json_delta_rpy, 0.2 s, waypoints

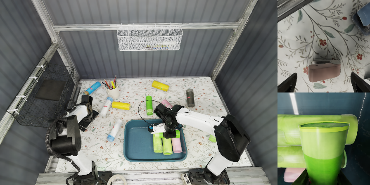R 220 -111 69, 1 0 -100, 100 -2 1, 40. L 325 394 44, 17 29 -94, 87 -49 0, 94. Camera -123 50 893, 63 0 -78, -2 -100 -2

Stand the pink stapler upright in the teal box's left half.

{"right": {"grip": 0.23}, "left": {"position": {"x": 2.5, "y": 2.9, "z": -13.1}, "rotation": {"roll": 0.1, "pitch": -0.4, "yaw": 0.0}}}
